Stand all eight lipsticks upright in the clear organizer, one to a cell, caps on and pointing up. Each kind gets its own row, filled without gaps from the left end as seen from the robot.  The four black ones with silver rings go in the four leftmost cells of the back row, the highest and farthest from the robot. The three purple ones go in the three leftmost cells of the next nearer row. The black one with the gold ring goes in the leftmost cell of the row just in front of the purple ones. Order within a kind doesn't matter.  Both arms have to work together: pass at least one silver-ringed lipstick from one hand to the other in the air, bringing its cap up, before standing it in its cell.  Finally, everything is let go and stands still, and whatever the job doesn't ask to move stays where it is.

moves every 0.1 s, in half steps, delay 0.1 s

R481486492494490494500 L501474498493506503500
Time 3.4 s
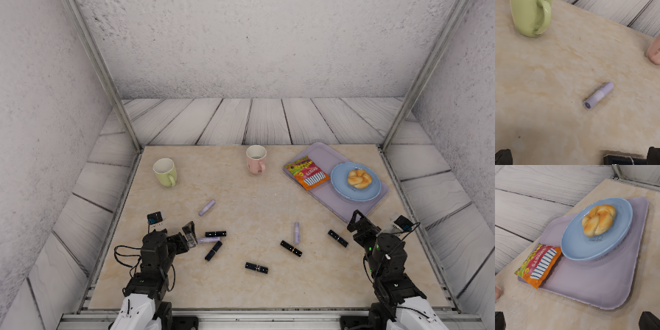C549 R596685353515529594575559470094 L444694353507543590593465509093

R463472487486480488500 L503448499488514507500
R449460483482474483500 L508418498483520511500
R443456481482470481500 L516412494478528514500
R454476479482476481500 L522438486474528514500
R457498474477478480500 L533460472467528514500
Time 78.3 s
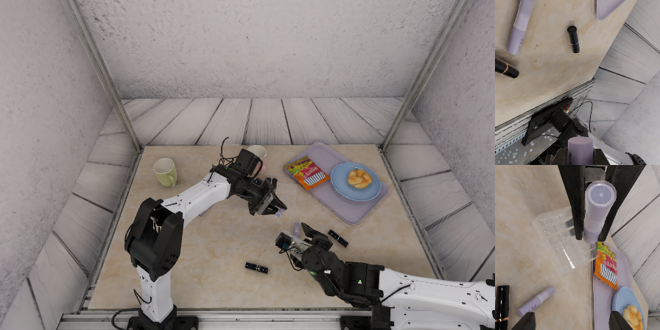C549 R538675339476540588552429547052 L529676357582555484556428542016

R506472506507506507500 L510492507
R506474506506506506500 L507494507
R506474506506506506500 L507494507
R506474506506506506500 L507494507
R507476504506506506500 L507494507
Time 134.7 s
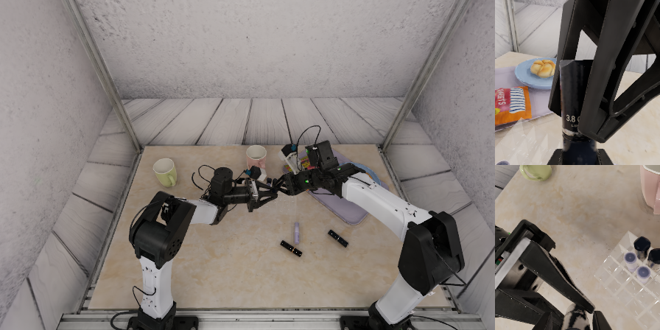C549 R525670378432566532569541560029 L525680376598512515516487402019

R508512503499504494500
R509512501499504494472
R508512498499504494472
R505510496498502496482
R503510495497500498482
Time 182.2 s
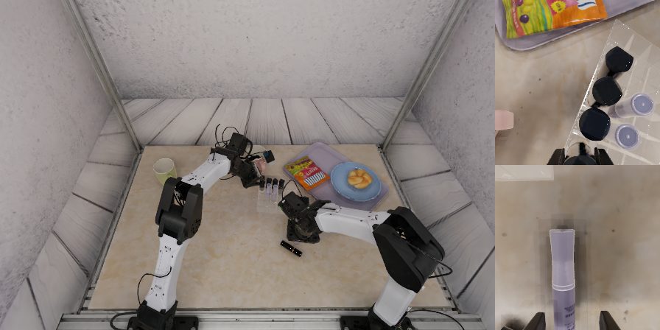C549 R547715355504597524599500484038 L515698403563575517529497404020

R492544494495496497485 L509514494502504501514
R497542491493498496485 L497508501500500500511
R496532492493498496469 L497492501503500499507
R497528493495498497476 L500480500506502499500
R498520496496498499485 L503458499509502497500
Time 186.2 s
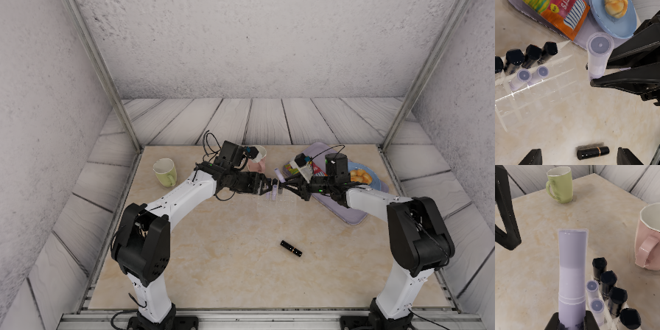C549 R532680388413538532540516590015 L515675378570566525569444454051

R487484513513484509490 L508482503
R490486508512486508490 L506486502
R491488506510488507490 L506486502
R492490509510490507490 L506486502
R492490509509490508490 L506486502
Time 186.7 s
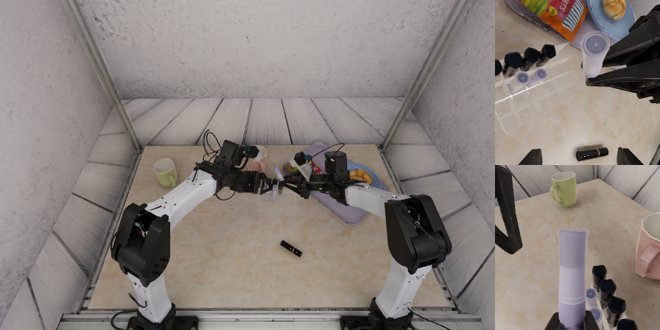C549 R531679389412536530537514592015 L515674378571566526569444454051

R492490509509490508490 L506486502
R492490509507490507490 L506488502
R493492507507490507490 L503490502
R493494507507492507490 L502492501
R493494507506492506490 L501494503
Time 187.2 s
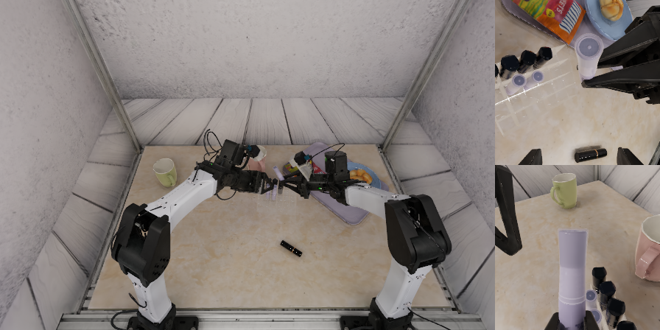C549 R531679389412535530537513592015 L516673378571565526568444453051

R493494507506492506490 L501494503
R493494507506492506490 L501494503
R493494507506492506490 L499494502
R493494507506492506490 L500496500
R493494507506492506490 L500496500
R493494507506492506490 L500496500
R494494506506492506490 L500496500
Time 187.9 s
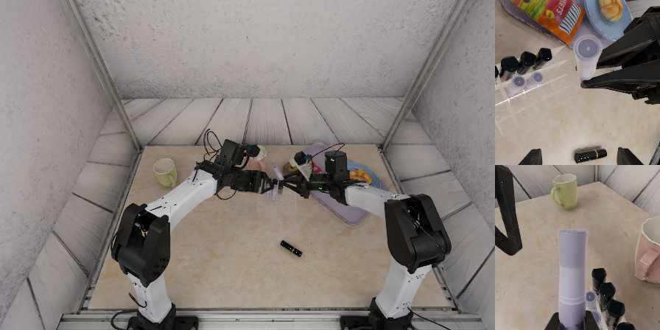C549 R531679390411535530536513592015 L516673378571565526568445452051

R497492505505494503490
R498492503505496503490
R497494501
hold
hold
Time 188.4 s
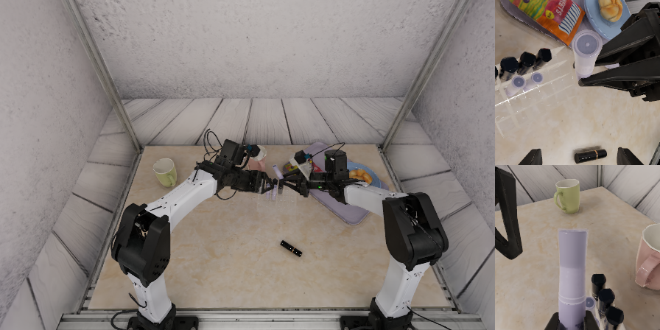C549 R530678390410532529534512593015 L516673378571565526568445452051

hold
hold
hold
hold
hold
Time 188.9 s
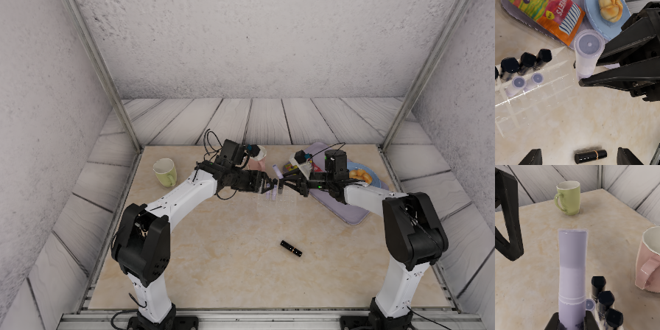C549 R530678390409531528533511594015 L516673379571565526568445452051

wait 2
L511492519
L525488538
L535488552
L534512547495500504500
L524532533488498507500
L513536521487498508500
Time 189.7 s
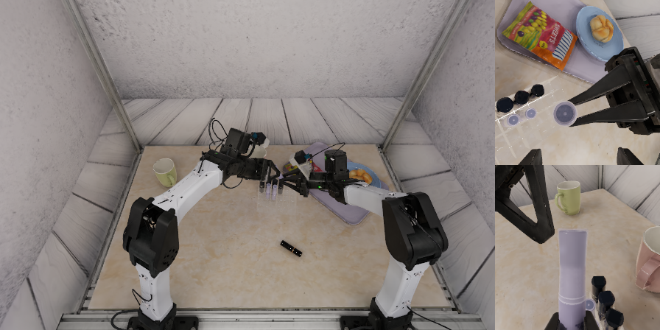C549 R530678390409531528533511594015 L522666387573561530566446449051

L511532517488498507500
L509528516489498505500
L511528517489498505500
L510530514489498505500
L508532513489498505500
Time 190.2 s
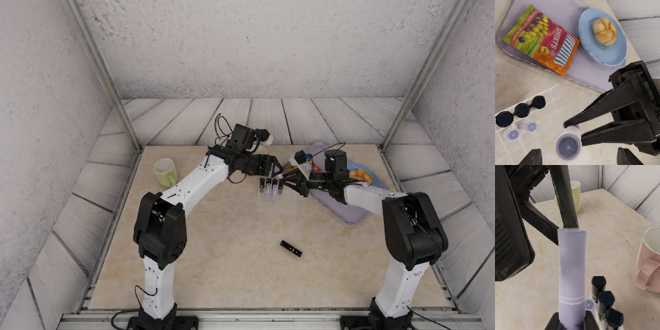C549 R530678390409531528533511594015 L525667391572563529567446449051

L508532510488498504492
L507532512488498504492
L504530508491498503479
L502532504491498503484
L500530500491498503492
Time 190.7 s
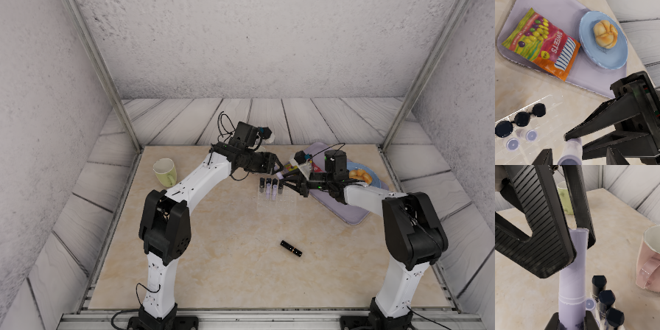C549 R530678390409532528533511594015 L526667393572563529567446449033

L500530500489498502500
L501530498489498502500
L500530500489498502500
L501530498491500503471
L499530497491500503471
L504528493490502501485
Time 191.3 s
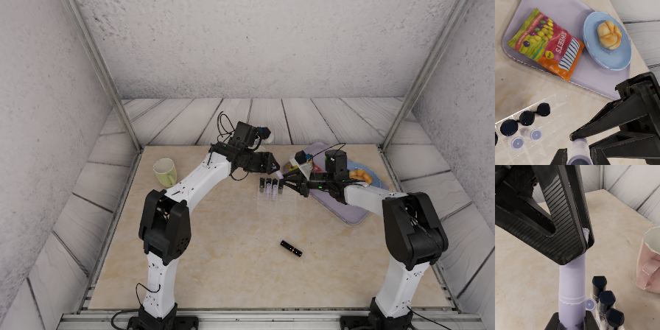C549 R530678390409531528533511594015 L525667394571564530569447451016

L504528493490502501485
L506528492490502501485
L504528493490502501490
L504528493490502501490
L504528493490502501490
L504528493490502501490
L504528493490502501490
L504528493490502501490
L504526493490502501490
R501498503 L504522493492502502490
R501494503 L503518492494502501490
R498490503 L503514492
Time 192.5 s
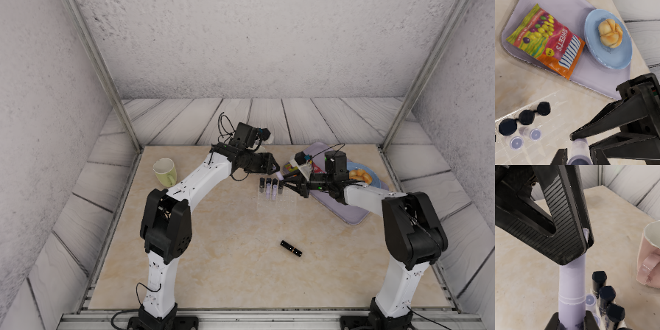C549 R530679390410533528534512593015 L525669394571564529569445452016

R498490503 L503512492
R498488503 L503512492
R499488504 L503512492
R498488503 L503512492
R498488503 L503512492
R498488503 L503512492
R498488503 L503512492
R498488503 L502510494
R498486503 L502510494
R499486504 L502510494
R498486503 L502508494
R498486503 L502508494
R498486503 L502508494
R498486503 L502508494
R499492502502500501520 L502508494
R500500500500500500520 L502508494
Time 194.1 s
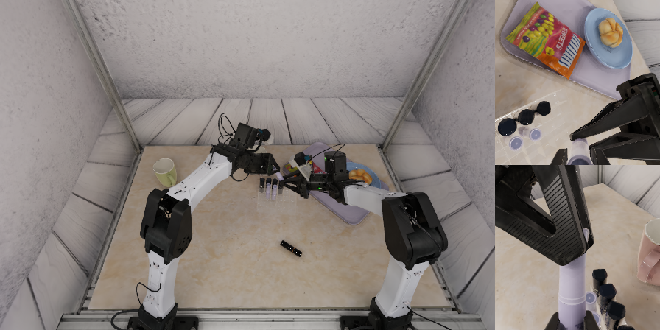C549 R531680390410533528534513593016 L526670394571564529569445452016

R500500500500500500517 L502508494
L496498502
R522492493 L491488511
R543486486 L491484511
R558484459494502491500 L494484508
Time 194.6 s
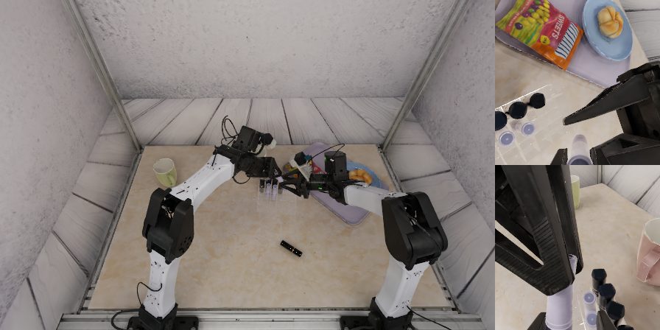C549 R531680390410533528534513593034 L527673391571566525568444453016

R570480438488508482500 L494486508
R561476433487510479500 L494486508
R538488417487508477500 L489484509507492507490
R526512407482510473500 L482482512510486514490
R523532397477512470500 L476480515513482521490
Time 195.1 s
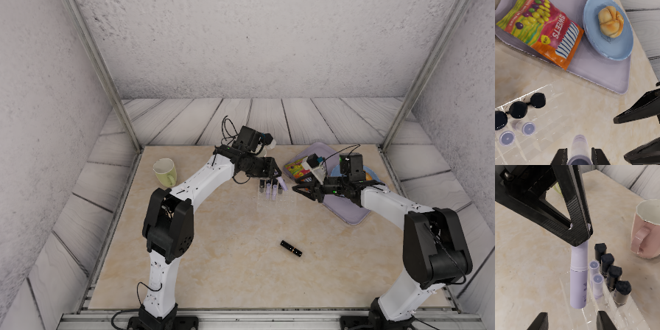C549 R542676381415543532541514590034 L527673391570567525569445454016

R518536397478512468500 L475472517516478523490
R510536398482510466500 L475462517519476522490
R508540402482510466500 L472454517522474522490
R509548407483512465500 L468450519522472522490
R510554413484514463500 L465440520522472522490
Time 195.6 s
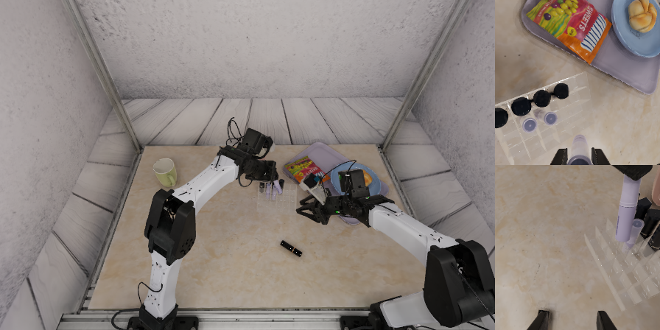C549 R543682363427561531549515586034 L524677391557576531580457458016

R511558418486514464500 L464432522523470520490
R511564426488516463500 L463432519524470521490
R513570434488516463500 L460440517523468523490
R514568442490516465500 L460444514522470522490
R516568458493516467500 L456442516523470520490
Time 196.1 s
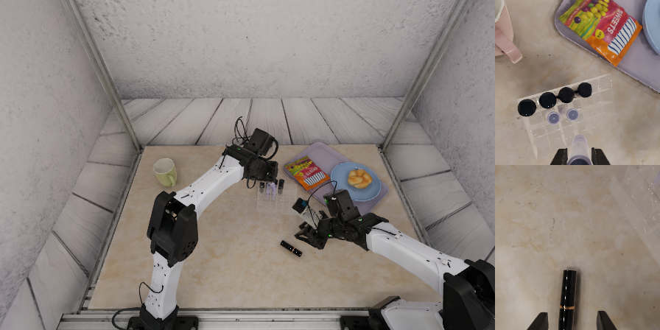C549 R542695347444578528555509583034 L521676392540582541590473465016

R517562471497514472500 L455444518522472517490
R516554479501512477500 L456446516522472514490
R510536492501510484500 L464444514521478509490
R506528499501508491500 L467452517518480505490
R502520504502506497500 L471460519515484503490
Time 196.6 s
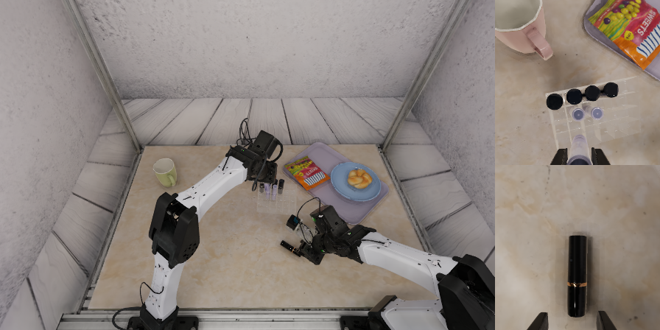C549 R544706341460587528559502580034 L516677392526584548595486472016

R501518503 L471466519512484501490
R497516501 L472472520510486499490
R496514499 L476476518510486499490
R497514498 L475482519510486499490
R497514498 L473486523509486501490
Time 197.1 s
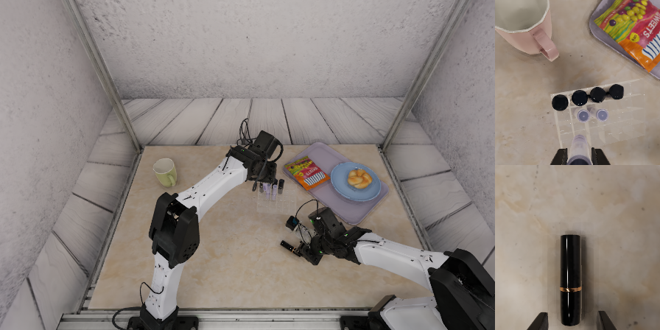C549 R544709342461587530561500579034 L516677393524584549596488474016

R497514498 L473486526510486499490
R497510498 L475480527510486499490
R498506496 L479480524510488499490
R499502494 L481478521510488499490
R499502494 L482478519510488499490
